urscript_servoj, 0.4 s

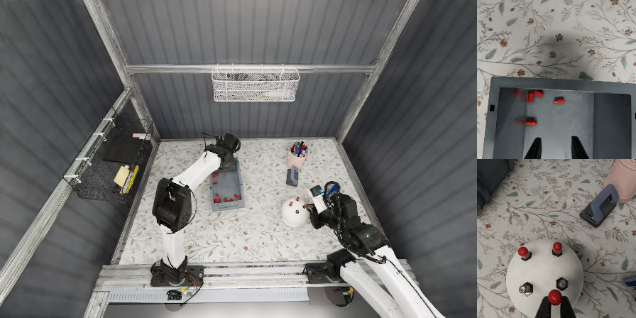R joints 18 30 33 -42 -3 -6, 203 -221 163, 70 31 -65, 44 -90 4, 9. L joints -28 111 97 -49 -19 -34, 444 136 146, 52 10 -85, 18 -98 0, 28. Camera -139 62 887, 64 0 -77, -2 -100 -1
servoj([0.3209, 0.5272, 0.5775, -0.7407, -0.0601, -0.1013]) # right
rq_move(233) # right
servoj([-0.4825, 1.9445, 1.6863, -0.8548, -0.3367, -0.5853]) # left
rq_move(183) # left

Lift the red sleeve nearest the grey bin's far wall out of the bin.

servoj([0.2813, 0.5759, 0.5744, -0.6846, -0.0872, -0.1288]) # right
rq_move(244) # right
servoj([-0.5155, 1.9303, 1.1998, -0.0855, -0.5391, -0.4776]) # left
rq_move(171) # left
